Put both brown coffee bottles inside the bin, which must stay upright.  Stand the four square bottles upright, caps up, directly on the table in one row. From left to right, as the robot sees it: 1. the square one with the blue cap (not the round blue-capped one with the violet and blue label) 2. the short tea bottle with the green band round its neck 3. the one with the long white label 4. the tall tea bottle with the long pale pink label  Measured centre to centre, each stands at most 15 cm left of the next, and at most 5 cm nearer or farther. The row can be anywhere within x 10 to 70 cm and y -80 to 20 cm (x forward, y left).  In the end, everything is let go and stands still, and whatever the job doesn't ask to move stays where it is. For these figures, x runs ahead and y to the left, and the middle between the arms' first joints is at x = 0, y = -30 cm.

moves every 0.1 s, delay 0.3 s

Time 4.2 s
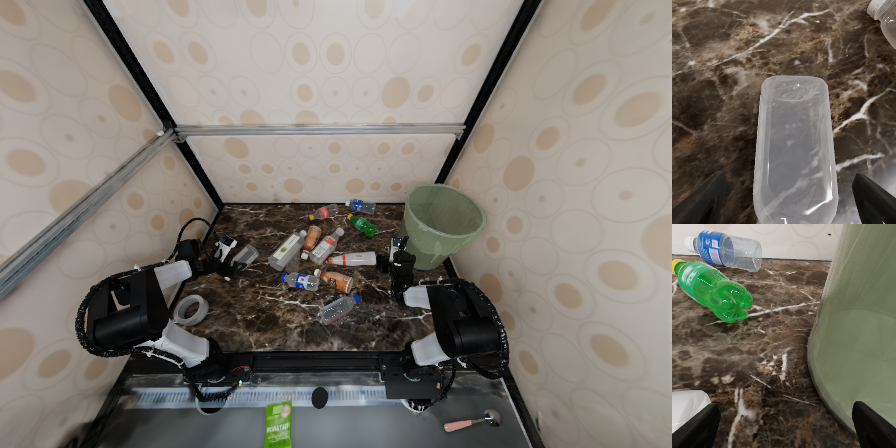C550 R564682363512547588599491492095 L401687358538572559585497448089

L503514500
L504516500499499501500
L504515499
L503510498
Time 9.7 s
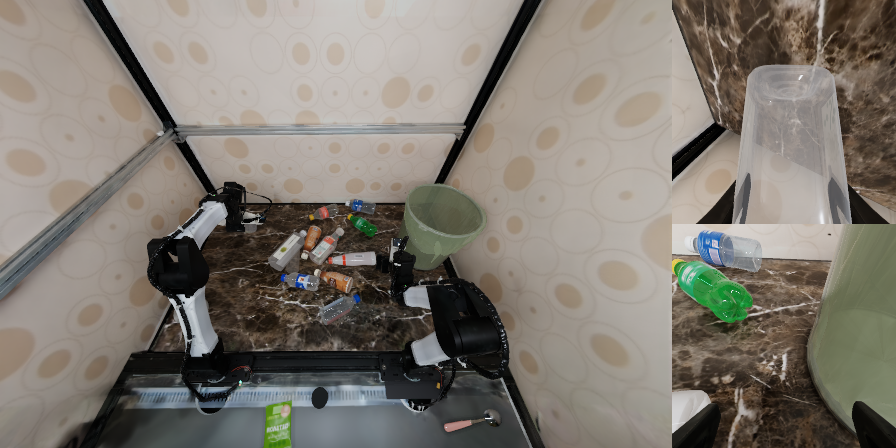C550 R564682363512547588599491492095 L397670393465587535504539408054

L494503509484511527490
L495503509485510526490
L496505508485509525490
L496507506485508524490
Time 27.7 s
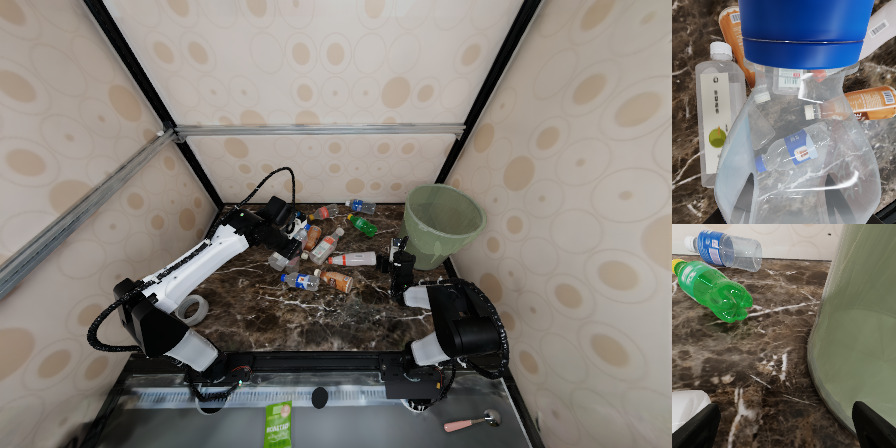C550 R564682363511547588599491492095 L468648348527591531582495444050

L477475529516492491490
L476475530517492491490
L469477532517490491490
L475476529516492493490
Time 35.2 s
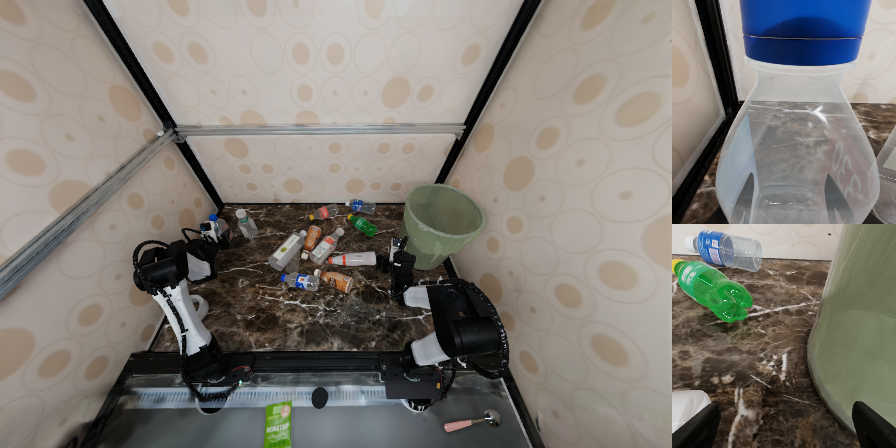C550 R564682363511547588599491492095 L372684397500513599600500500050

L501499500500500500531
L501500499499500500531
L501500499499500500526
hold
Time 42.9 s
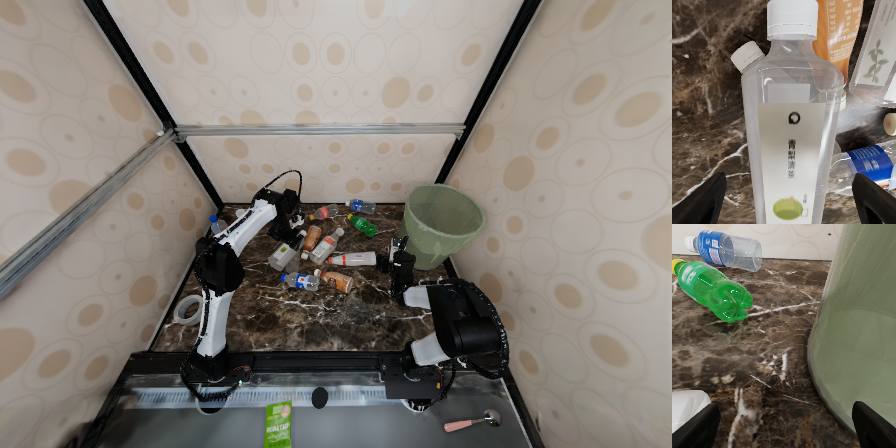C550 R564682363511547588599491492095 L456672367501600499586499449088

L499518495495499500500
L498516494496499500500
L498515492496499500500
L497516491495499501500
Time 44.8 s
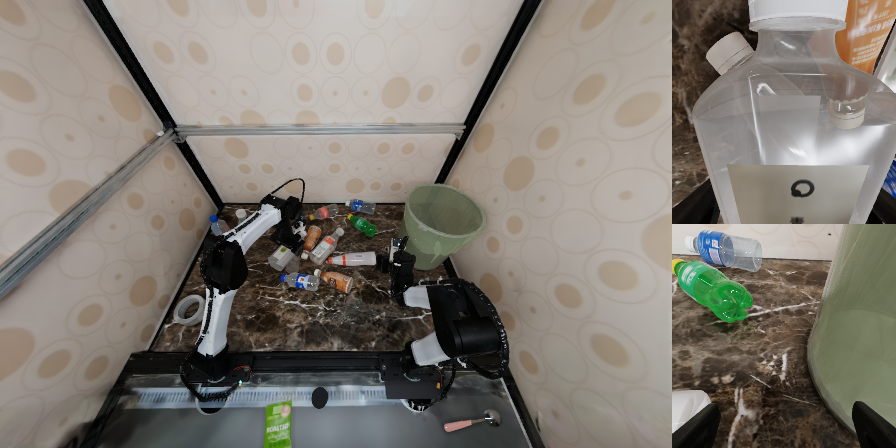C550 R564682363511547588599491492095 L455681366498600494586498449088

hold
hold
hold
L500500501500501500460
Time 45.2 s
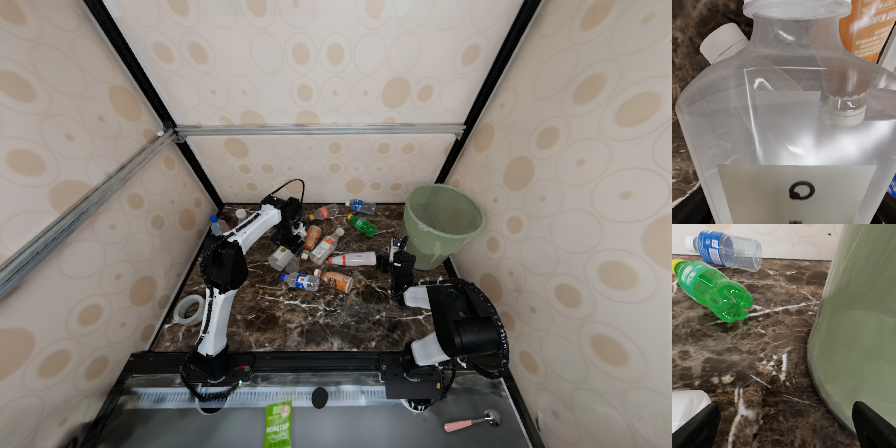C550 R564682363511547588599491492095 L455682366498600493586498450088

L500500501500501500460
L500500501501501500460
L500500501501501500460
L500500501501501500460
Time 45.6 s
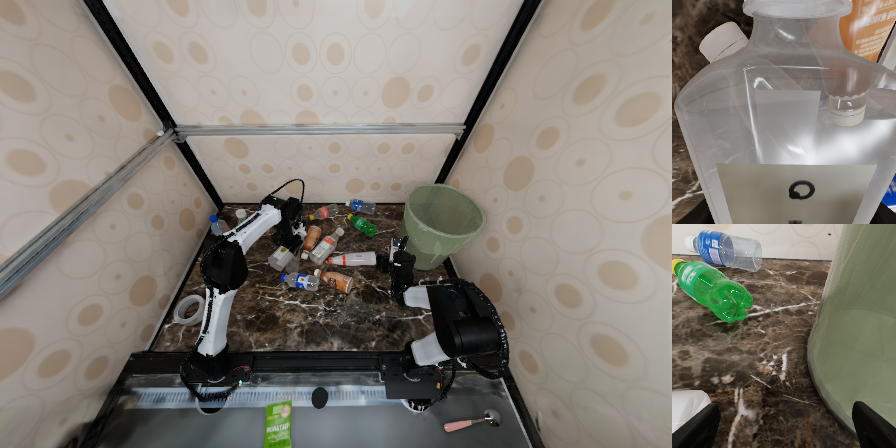C550 R564682363511547588599491492095 L455682365499600493587498450063

L500500501501500500460
L500500501501500500460
L499485500502500499490
L499469498504500498490
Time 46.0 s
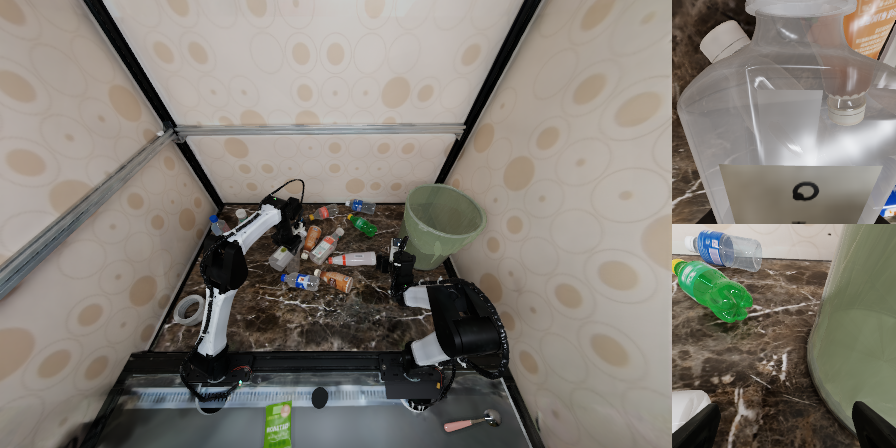C550 R564682363511547588599491492095 L455682365498600492587498450055

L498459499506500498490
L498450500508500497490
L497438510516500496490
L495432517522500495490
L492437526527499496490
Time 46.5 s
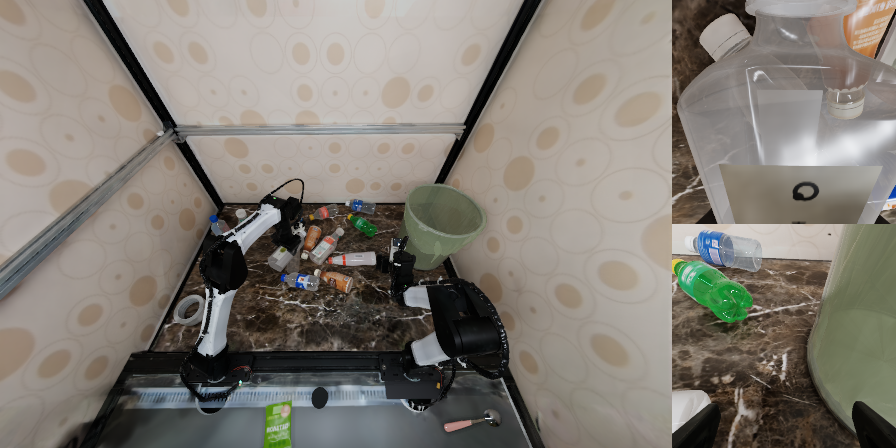C550 R564682363511547588599491492095 L455679365498600492587497450055

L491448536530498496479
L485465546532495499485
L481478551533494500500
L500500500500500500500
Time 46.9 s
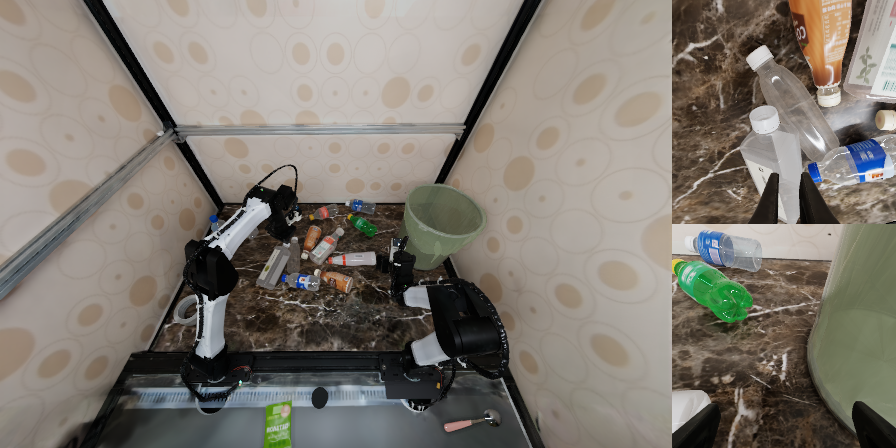C550 R564682363511547588599491492095 L454664368503600509587502450009

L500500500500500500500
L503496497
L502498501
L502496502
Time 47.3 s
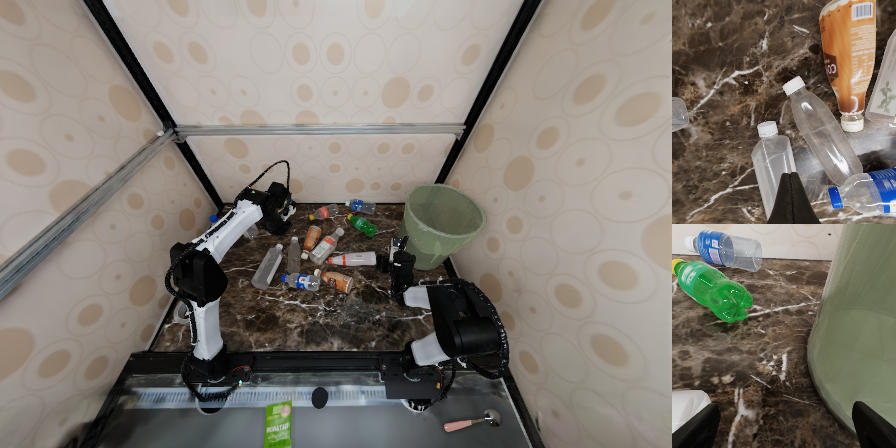C550 R564682363511547588599491492095 L450662374502597523589509454000

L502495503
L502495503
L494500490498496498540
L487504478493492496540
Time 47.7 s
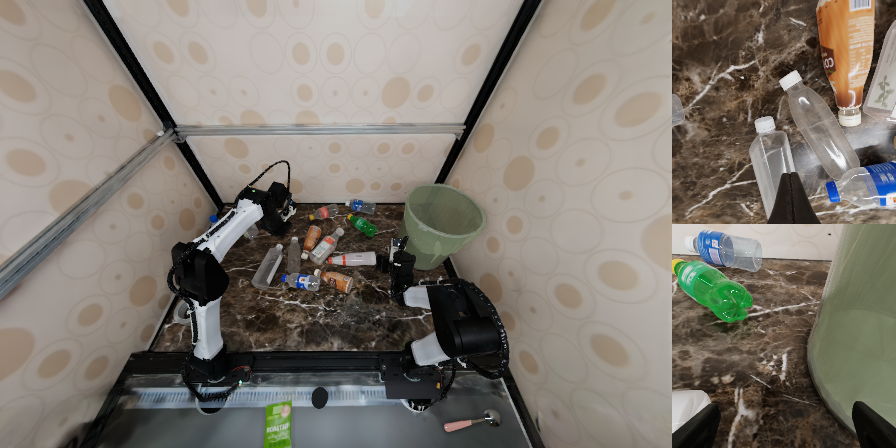C550 R564682363511547588599491492095 L450662373502598521588508454000

L483505472491490496540
L478500471492488495540
L474498471493487496540
L475499471493488497524
L484496482496491497508
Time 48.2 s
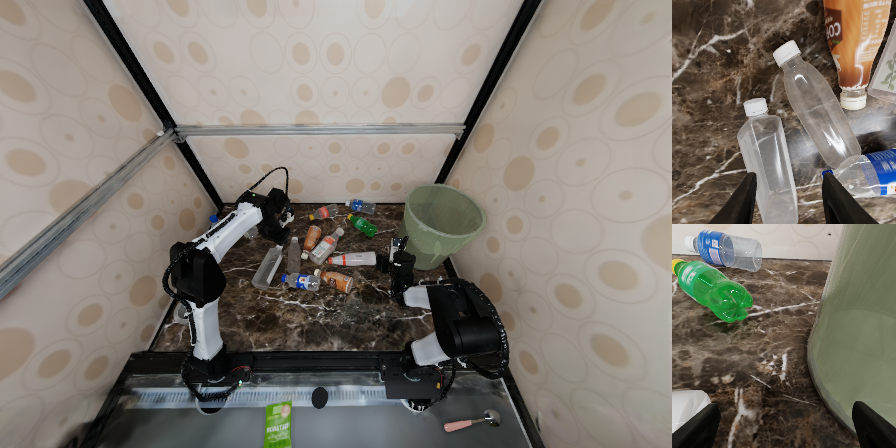C550 R564682363511547588599491492095 L447667366502599511590503458055

L487497486497493498500
L488498486497493498500
L486499485497493499500
L486497487498493499500
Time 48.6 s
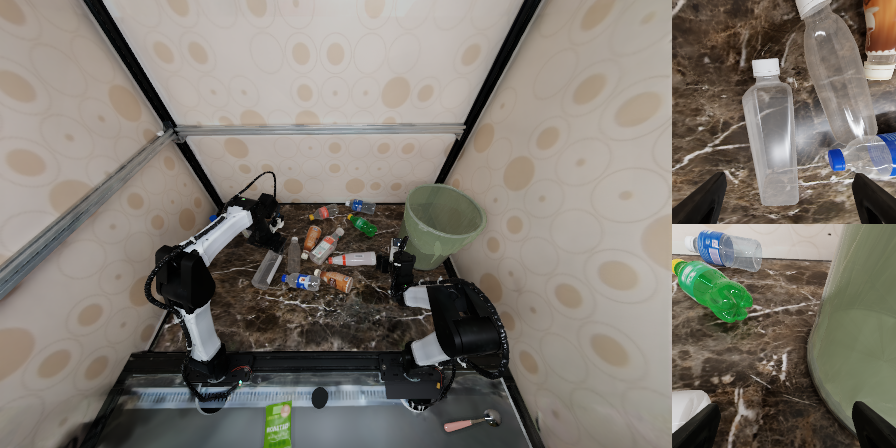C550 R564682363511547588599491492095 L440669359502600504594499467089

L489496490499495499500
L491495491499495499500
L492495492500496499500
L492495493500496499500
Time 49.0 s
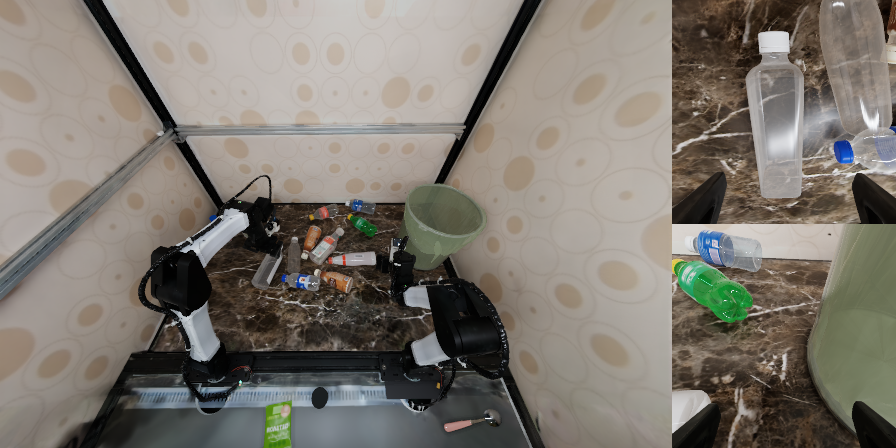C550 R564682363511547588599491492095 L437671355502600500596498471089

L494494497501497500500
L496493503503499500500
L497493504503499500500
L498493503503499500500
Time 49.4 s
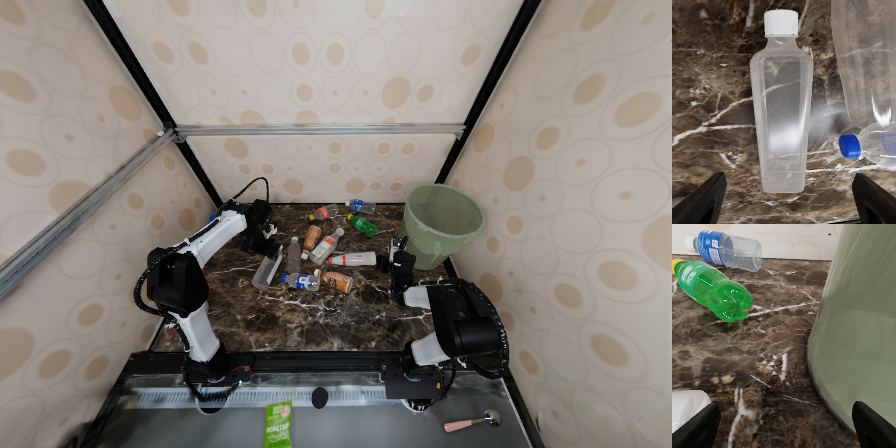C550 R564682363511547588599491492095 L435672353502600498596498473089

L498493503503499499500
L498493503503499499500
L498493503
L498493502
L498493502
L498494501
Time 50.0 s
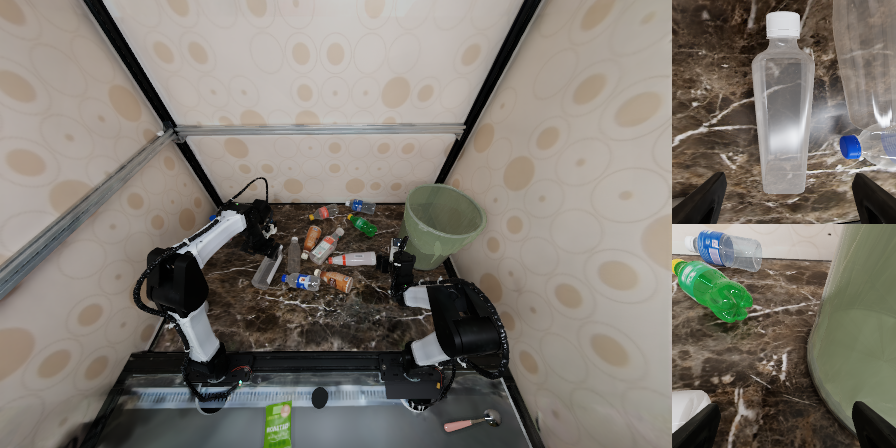C550 R564682363511547588599491492095 L435672353502600498596498473089

L499496501
hold
hold
hold
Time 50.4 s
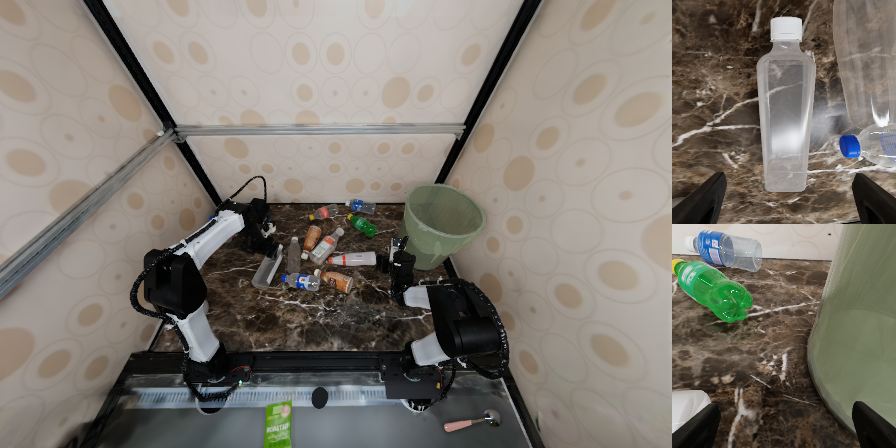C550 R564682363511547588599491492095 L434670354502600501597498474089

L501515503500499501500
L502530505501498501500
L503540506500497501500
L502544503
L502543503499499501500
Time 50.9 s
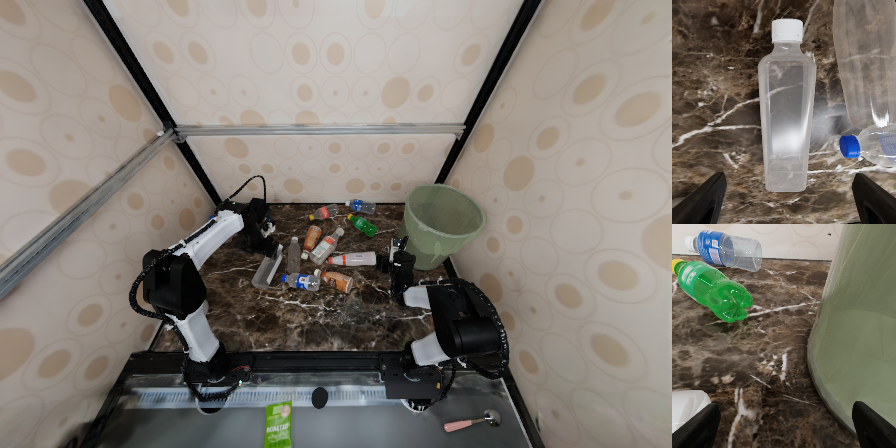C550 R564682363511547588599491492095 L434673354502600501597498474089

L501540500497500501500
L501537499497501501500
L501533498497501501500
L500530497497501501500
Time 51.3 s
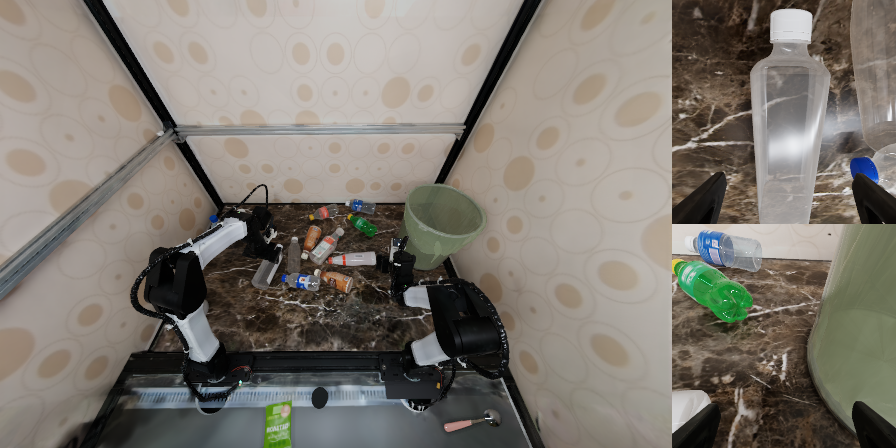C550 R564682363511547588599491492095 L434681354503600502597498476089

L500527497496501501500
L500523496496501501500
L500522496496501501500
L500521494496501501500
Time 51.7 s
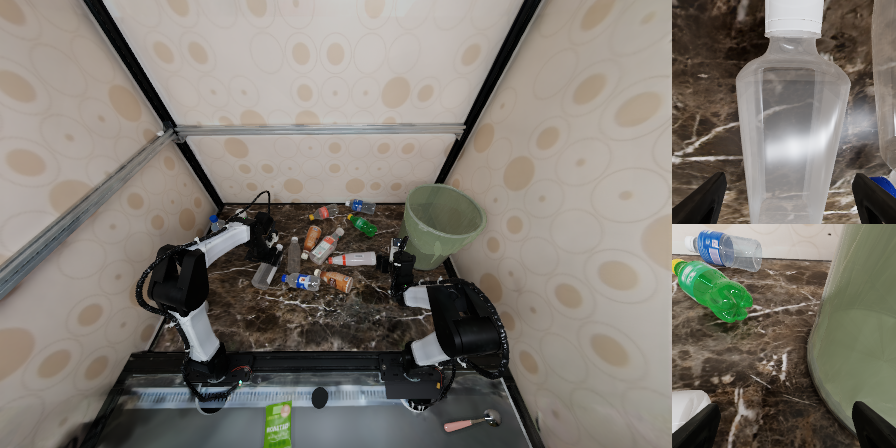C550 R564682363511547588599491492095 L434688354502600501597498476089

L499523494495501502500
L499521493495501502500
L500516494496501501500
L500511494496501501500
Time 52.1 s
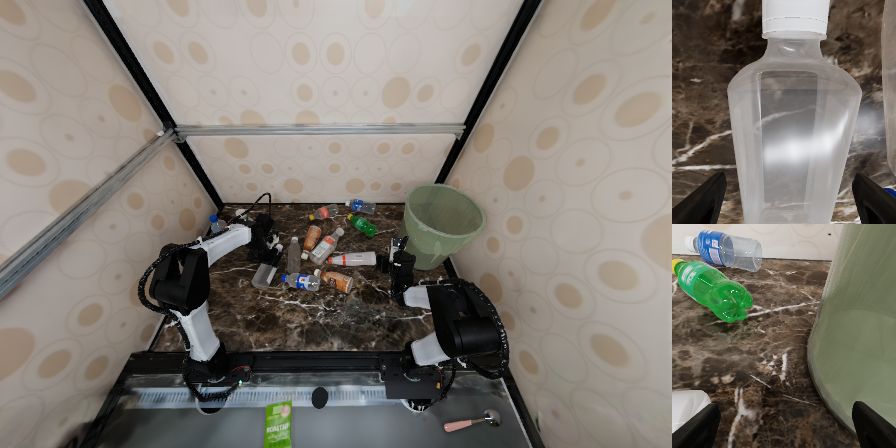C550 R564682363511547588599491492095 L434690354503600502597498476089

L500510495496501501500
L500510495496501501500
L500510496497501501500
L500510496497501501500
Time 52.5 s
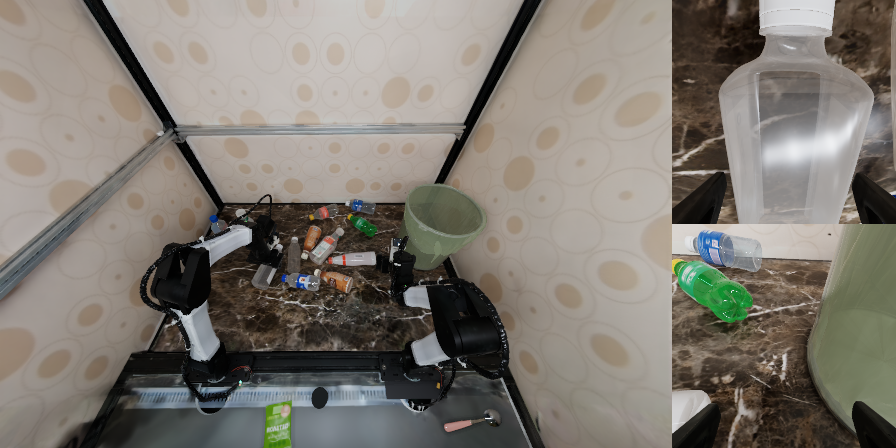C550 R564682363511547588599491492095 L434692354502600501597498476089

L500510495497501501500
L500509495496501501500
L500508495497501501500
L500506496
L500502497
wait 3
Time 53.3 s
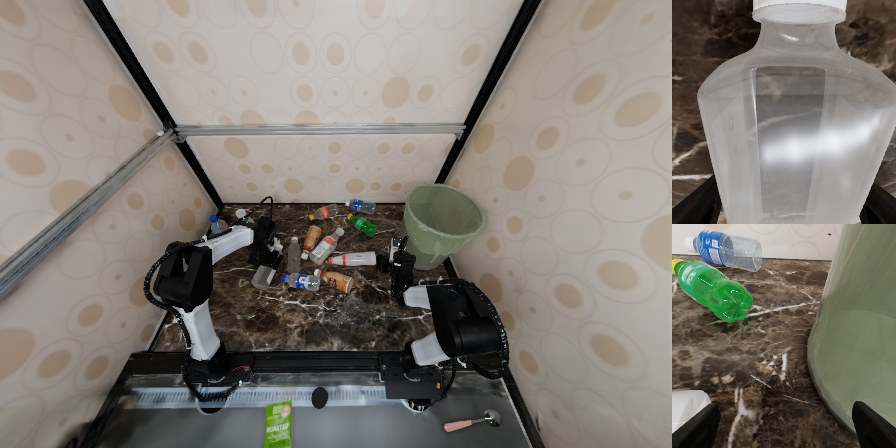C550 R564682363511547588599491492095 L434694353502600499597498476089

L499500500500500500460
L499500500500500500460
L500500500500500500460
L500500500500500500460
L500500500500500500460
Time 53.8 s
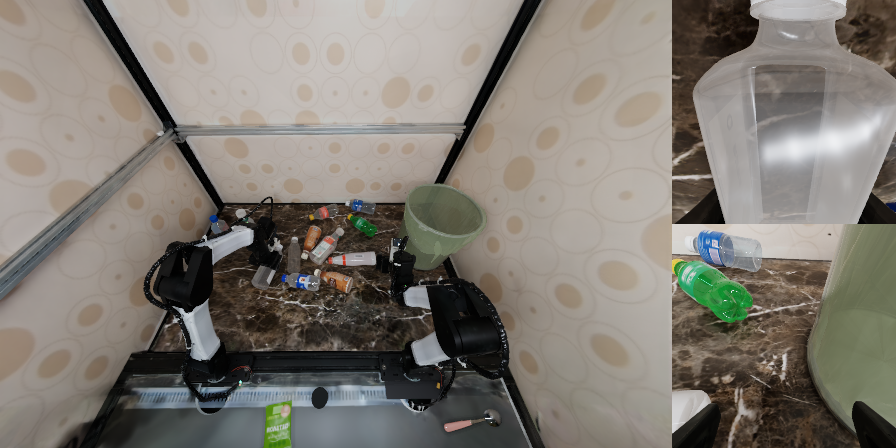C550 R564682363511547588599491492095 L434694353502600499597498475054

L500500500500500500460
L500500500500500500460
L500485497499500501490
L499470495498500501490
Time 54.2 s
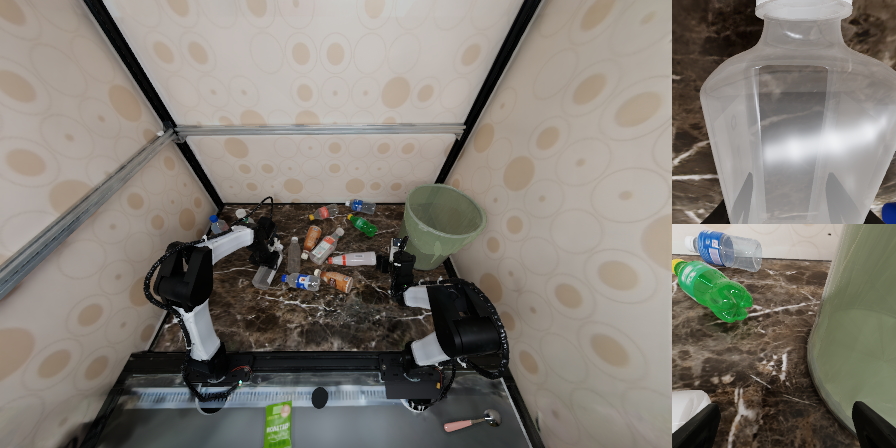C550 R564682363511547588599491492095 L434694353502600499597498475051

L497459495
L496452498500499502490
L497442511508499502490
L498435522514499502490
L496445534522499502490
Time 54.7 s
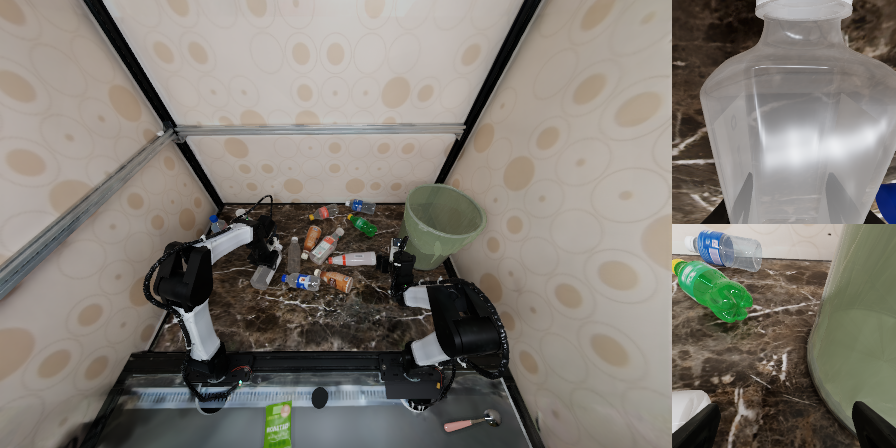C550 R564682363511547588599491492095 L434689352501600495597498475051

L495459539527498502490
L495470542529498502490
L496474548532497502490
L497472552534497501490
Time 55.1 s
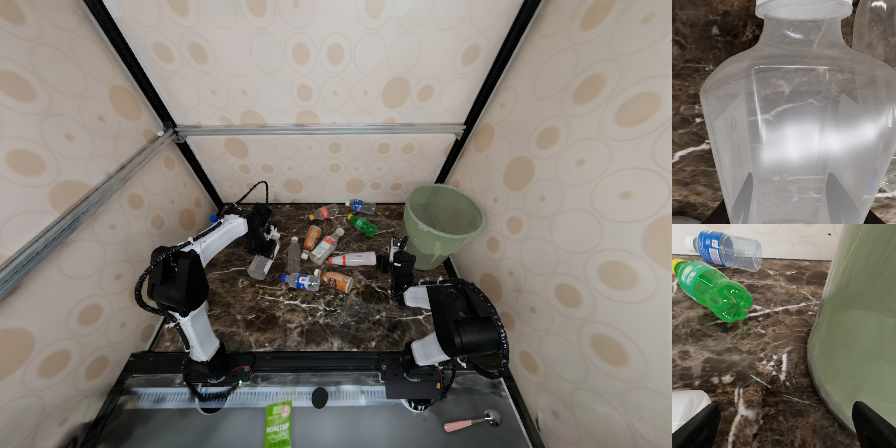C550 R564682363511547588599491492095 L433676358499600508597503476051

L498467555537496501490
L498461557539496500490
L498456557540495499490
L498454557541494499490
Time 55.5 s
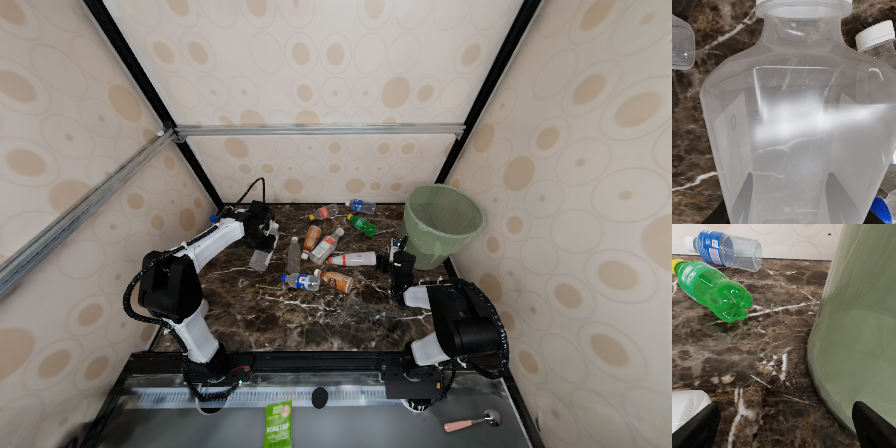C550 R564682363511547588599491492095 L432675368497595530597510479051

L498452556541494498490
L497454556541493498490
L496455555541493498490
L496453552542492497490
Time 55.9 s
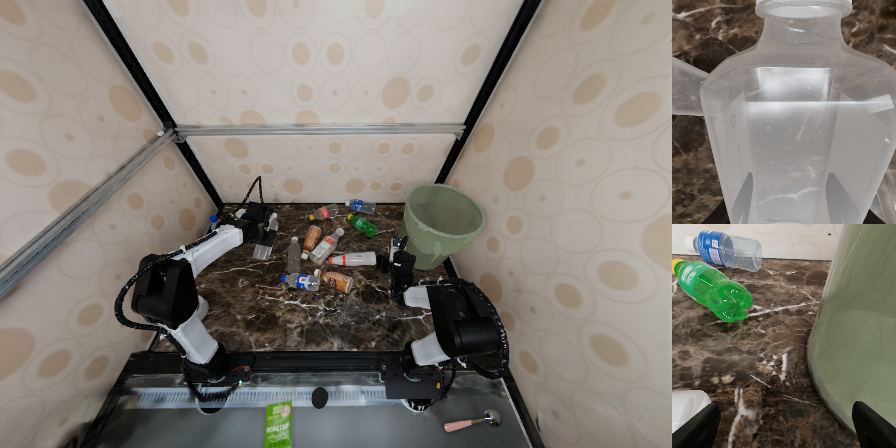C550 R564682363511547588599491492095 L431673380494584554598516485051

L495452549542491496490
L494454545542491495490
L494458542542491495490
L493462536541491494490
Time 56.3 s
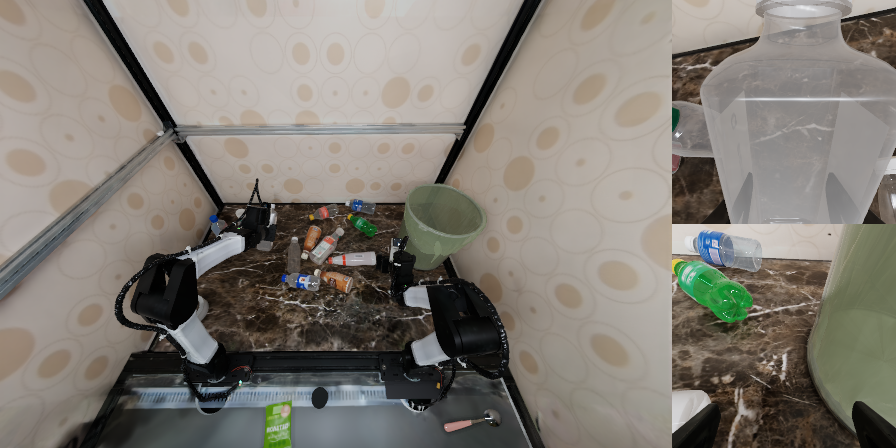C550 R564682363511547588599491492095 L430669390491565575598518495051

L492463532541491493490
L491464526540491492490
L491464522539492492490
L491466517537493492490
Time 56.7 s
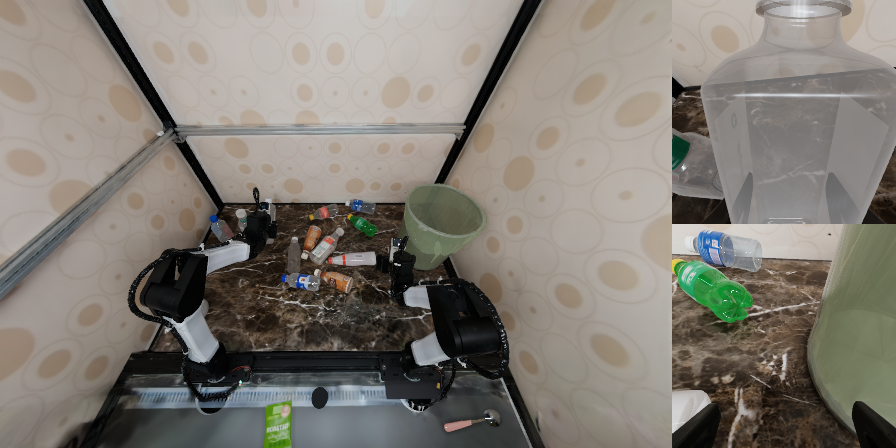C550 R564682363511547588599491492095 L429670397488547587598517505051

L491467513536493492490
L492468510532495492490
L493470507527496493490
L495469506524497493490
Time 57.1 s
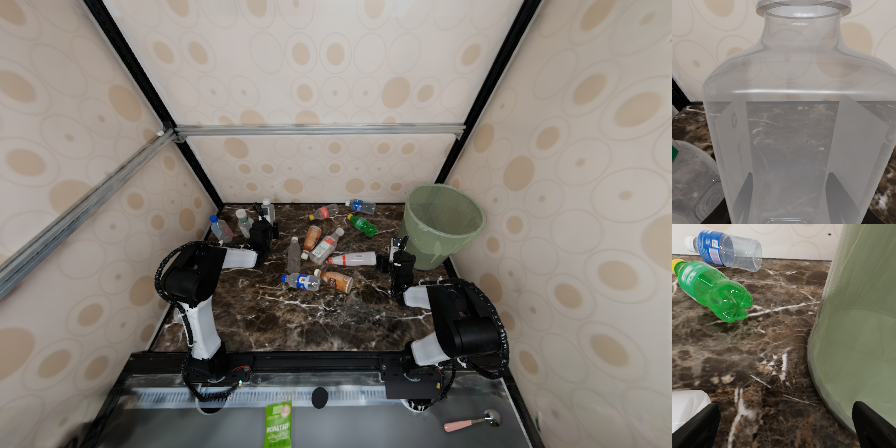C550 R564682363511547588599491492095 L427673402483525596598511514051

L495470505521498494490
L495474504519498495490
L496477503517499495490
L498478504514499496490
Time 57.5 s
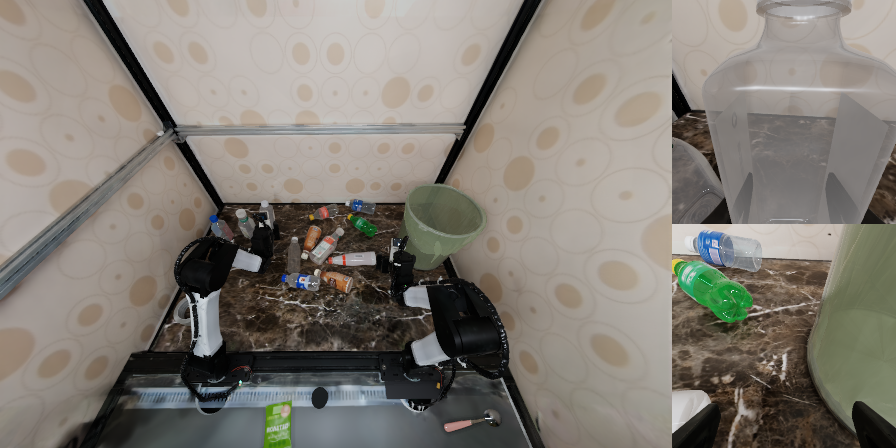C550 R564682363511547588599491492095 L426674403482514597598507517051

L500478505511500496490
L499476505510500497490
L499476505510500497490
L499476505510500497490
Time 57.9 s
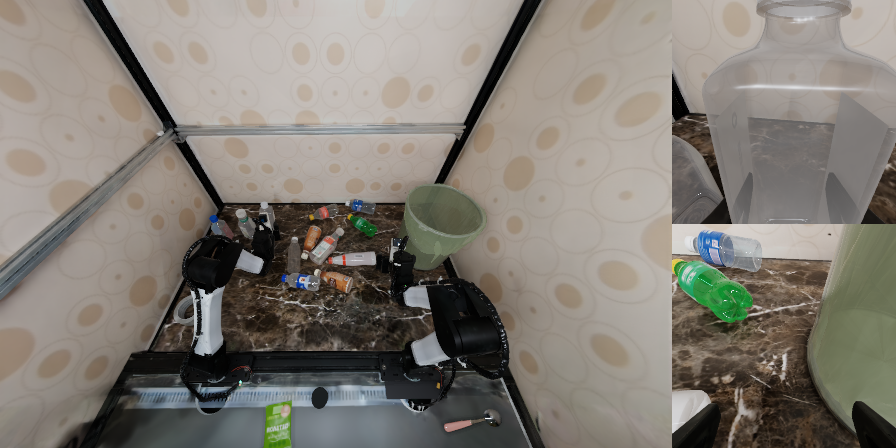C550 R564682363511547588599491492095 L426675403482509598598505517051

L499476505510500497490
L499476505510500497490
L499476505510500497490
L499477504509500497490
L499479504508500497490
L500483504506500498490
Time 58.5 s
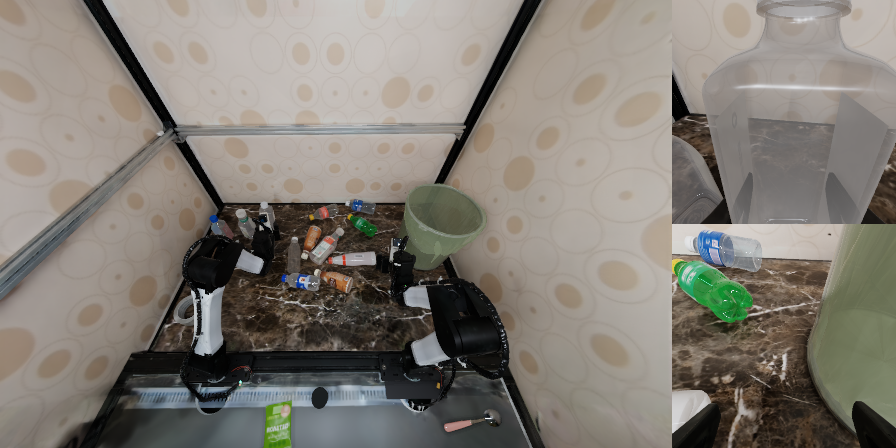C550 R564682363511547588599491492095 L426674403482508598598505517051

L500488502504500498490
L500493501
L500497500
hold
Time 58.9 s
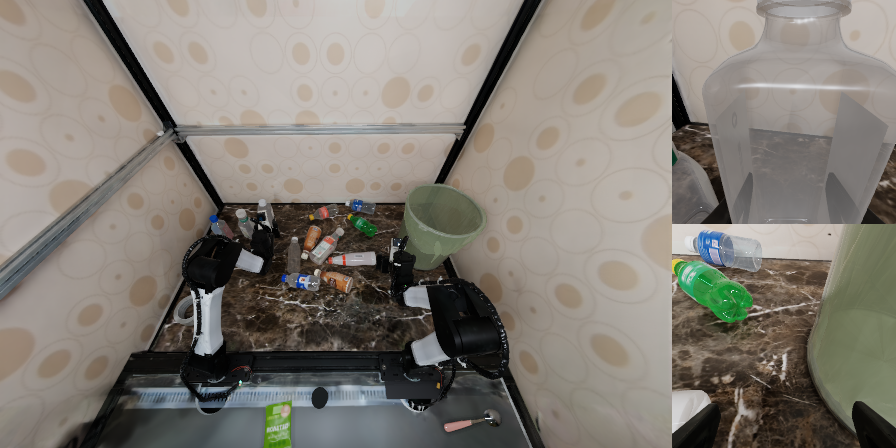C550 R564682363511547588599491492095 L426670404482502598598502518051

hold
hold
hold
hold
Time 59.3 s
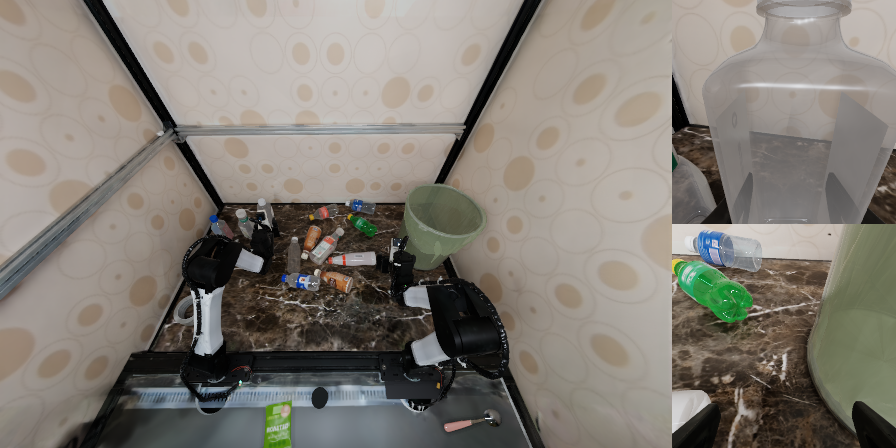C550 R564682363511547588599491492095 L426670404482501598598501518051

hold
L500504501501500500490
L500508502502500500490
L500512503503500500490
L500515502
L500520500
L500519499
L500519499498500501490
L500520498497500501490
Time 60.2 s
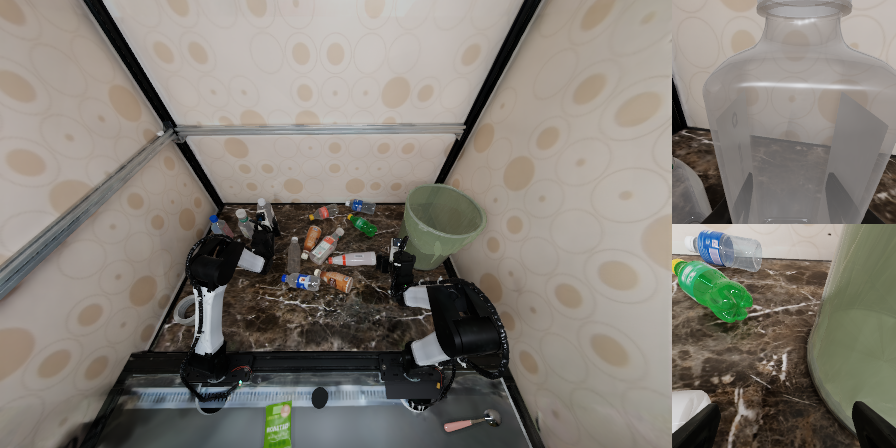C550 R564682363511547588599491492095 L426670405482498598598499518051

L500518498497500501490
L500517499
L500517498497500501535
L500517498496500501535
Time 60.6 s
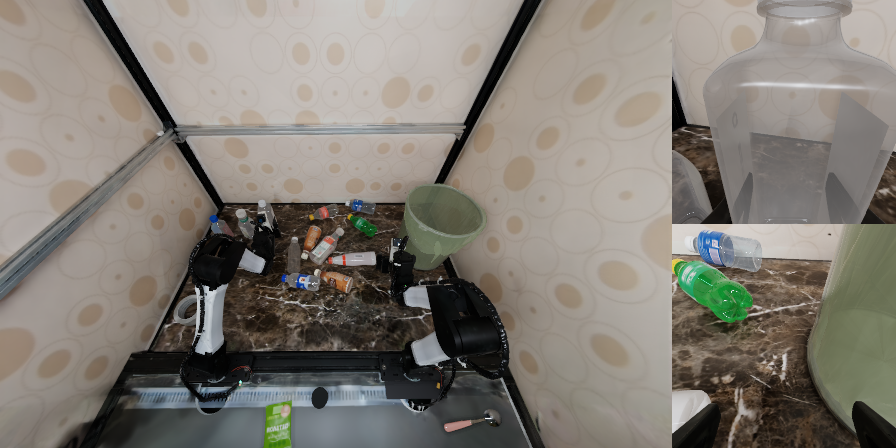C550 R564682363511547588599491492095 L426672405482498598598499518051

L500516498497500501528
L500516498496500501500
L500516498497500501500
L500513498497500501500
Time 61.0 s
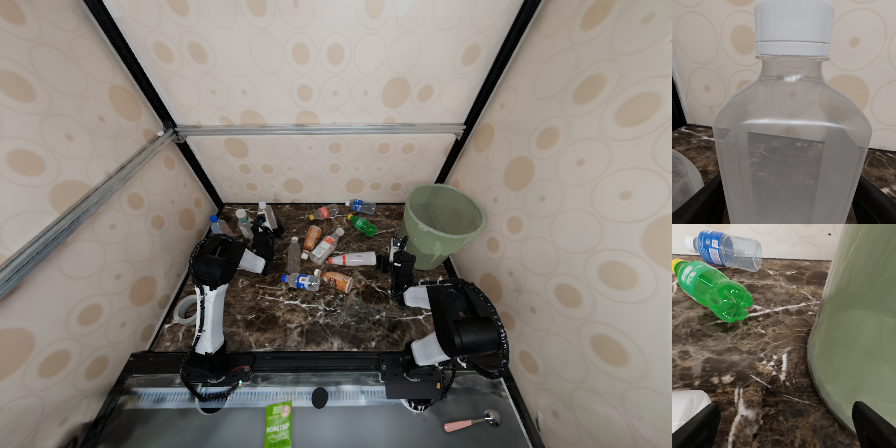C550 R564682363511547588599491492095 L426672405482498598598499518085

L500508498
L500503498
hold
L500501499
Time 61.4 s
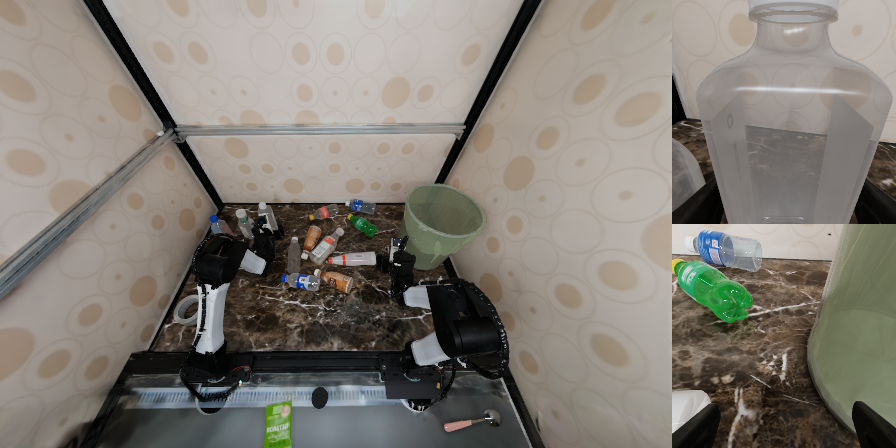C550 R564682363511547588599491492095 L426676405482501598598500518085

L500501498
hold
hold
hold
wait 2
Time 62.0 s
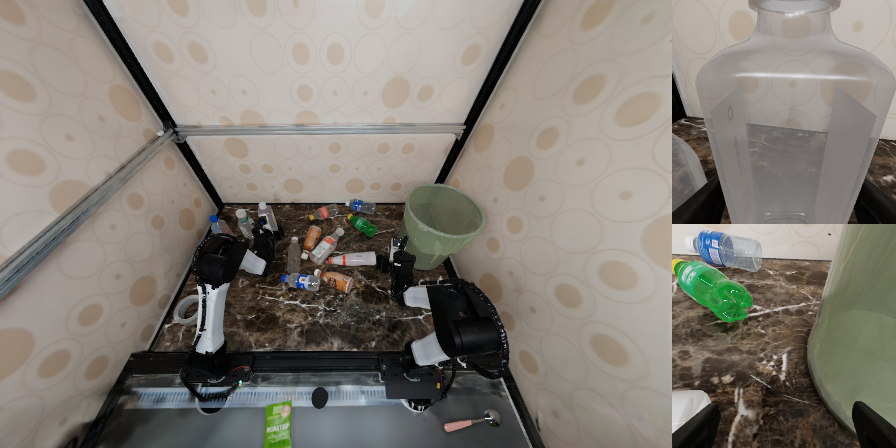C550 R564682363511547588599491492095 L426676404482502598598501518085

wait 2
R492495493495496502500 L501490489501499500500
R484490486490492504500 L502482479502498499500
R477484483488488502500 L504479473501498500500
R472482483488485501500 L506471475502498499500
R466493481485482498500 L513475477500503500500
R464502479483480497495 L517485477497506500500
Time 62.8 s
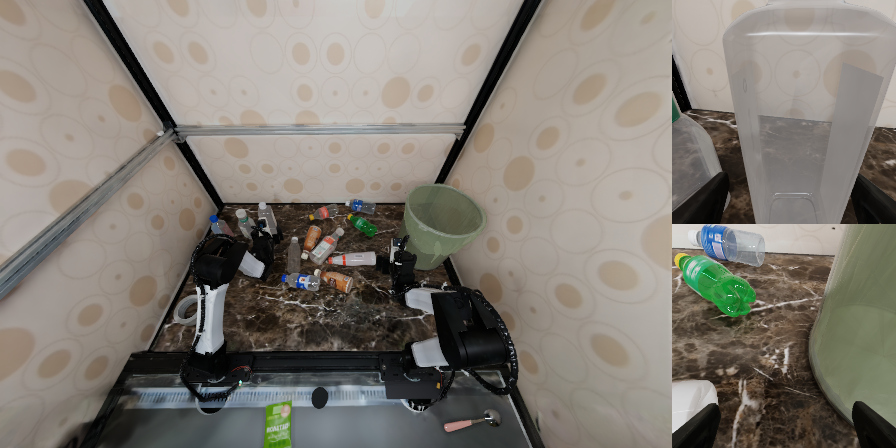C550 R562678361508550586600493496095 L425678399481506598598503519085

R460504479482478496500 L511501478488508502500
R459503479482476495500 L505514480481509503500
R458504479482475495500 L501511478477511503500
R459506477482475494500 L501506475476512503500
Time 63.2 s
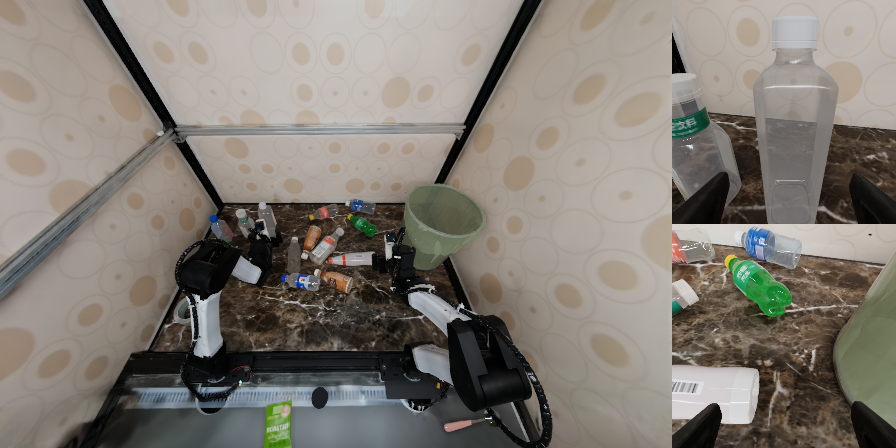C550 R552674357494559581599492514091 L428672391484507598599503516085

R460505475482475494500 L498496474477511501500
R461505474483475494500 L498491474478511500500
R464505472483476494500 L497487476480511499500
R465505471484476493500 L495486477482510498500
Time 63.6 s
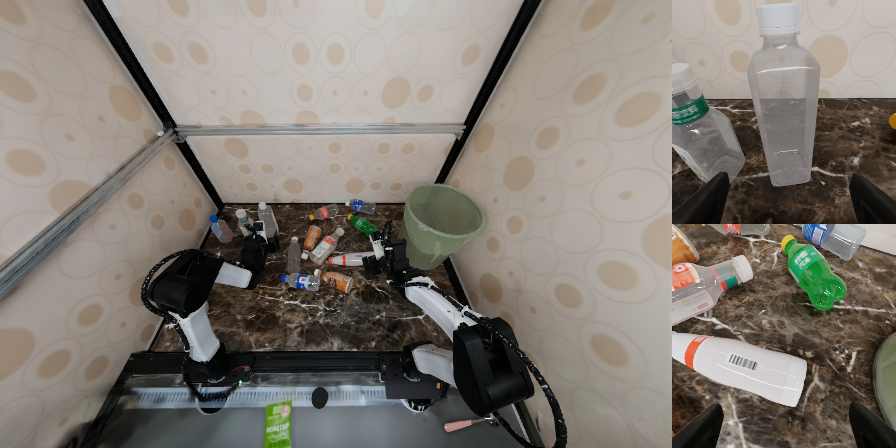C550 R539671353479569569592490538091 L428670384493524597600508505085

R476506476487482495500 L497494483485507499500
R477506476487482494500 L498491482486507498510
R476506474486481494500 L497484479487507497510
R469503472486477494500 L493475472487506496505
